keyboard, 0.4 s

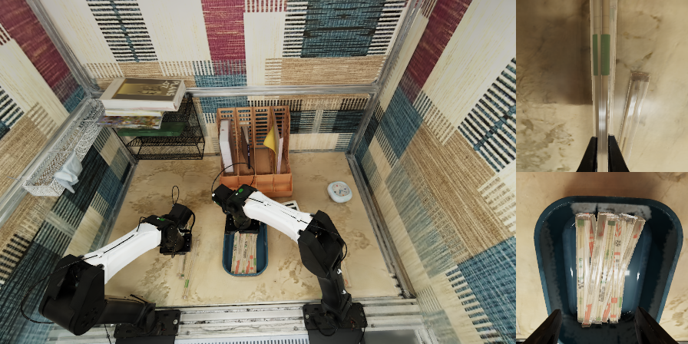R -63 796 375, -3 99 10, 100 2 4, 70. L -296 862 330, -5 99 12, 100 4 6, 9. Camera 915, -1 77 63, 100 1 0

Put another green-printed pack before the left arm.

L> a10 f17 x9
